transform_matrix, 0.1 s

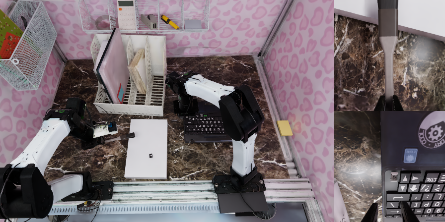R 294 -114 65, -4 -5 -100, 0 -100 5, 29. L 182 245 91, 4 -31 -95, -98 -19 2, 10. Camera -137 -27 875, 50 0 -87, -4 -100 -2
right matrix: 0.999 0.002 -0.038 0.294 0.000 -0.999 -0.049 -0.114 -0.038 0.049 -0.998 0.065; gripper: 0.029
left matrix: 0.191 -0.981 0.041 0.182 -0.931 -0.194 -0.309 0.245 0.311 0.020 -0.950 0.091; gripper: 0.010

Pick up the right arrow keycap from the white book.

right matrix: 1.000 0.009 -0.002 0.262 0.009 -1.000 -0.022 -0.084 -0.002 0.022 -1.000 0.101; gripper: 0.030
left matrix: 0.191 -0.981 0.041 0.182 -0.931 -0.194 -0.309 0.245 0.311 0.021 -0.950 0.091; gripper: 0.000
